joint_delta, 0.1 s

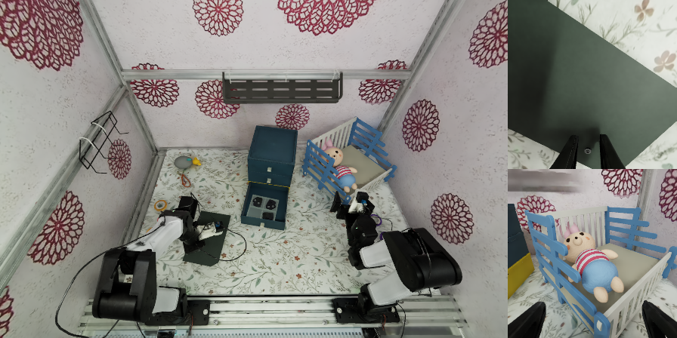R joints 6 90 9 78 15 2, 357 -311 143, 99 -15 -4, -15 -99 -1, 94. L joints -5 79 40 -45 6 64, 221 267 29, 10 -12 -99, -94 -35 -5, 21. Camera -116 62 882, 64 -1 -77, -1 -100 0

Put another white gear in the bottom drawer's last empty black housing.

L502513488488499507501
